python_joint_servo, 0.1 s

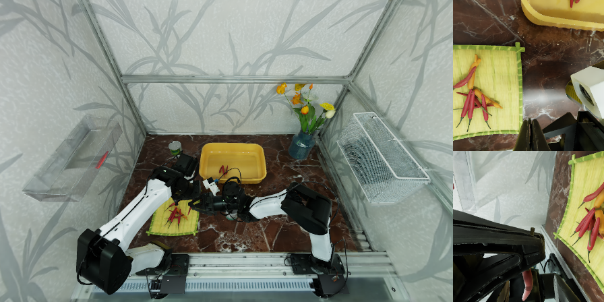R joints 60 116 56 49 -31 80, 185 190 151, -3 99 -15, 9 -14 -98, 43. L joints -23 70 60 -61 1 -26, 231 192 161, 26 -16 -95, 1 -99 16, 3. Camera -128 59 868, 64 -1 -76, 0 -100 0
right.servo_j([1.049, 2.017, 0.985, 0.853, -0.547, 1.390])
right.gripper.move(0.043)
left.servo_j([-0.404, 1.229, 1.045, -1.060, 0.020, -0.459])
left.gripper.move(0.003)

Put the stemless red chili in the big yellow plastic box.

right.servo_j([1.048, 2.047, 1.026, 0.855, -0.527, 1.382])
right.gripper.move(0.044)
left.gripper.move(0.000)
